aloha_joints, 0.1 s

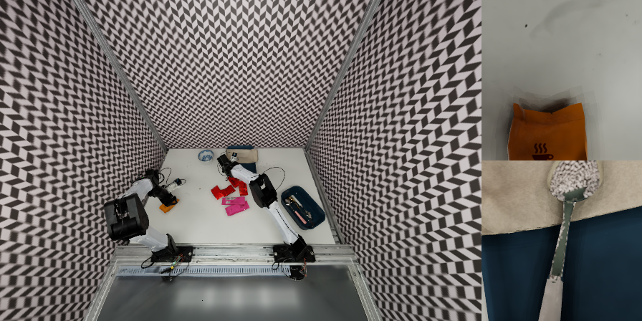R joints 38 146 122 -33 24 47, 518 24 31, 63 -1 -78, -21 -96 -16, 29. L joints 21 92 58 -49 11 63, 281 376 58, 14 -15 -98, -68 -73 1, 78. Camera -112 -53 899, 63 1 -78, 0 -100 -1
[0.361, 1.612, 1.004, -0.863, 0.184, 1.092, 0.85, 0.664, 2.554, 2.133, -0.573, 0.416, 0.820, 0.31]

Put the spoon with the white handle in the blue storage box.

[0.361, 1.612, 1.004, -0.863, 0.184, 1.092, 0.85, 0.664, 2.577, 2.153, -0.566, 0.416, 0.821, 0.33]
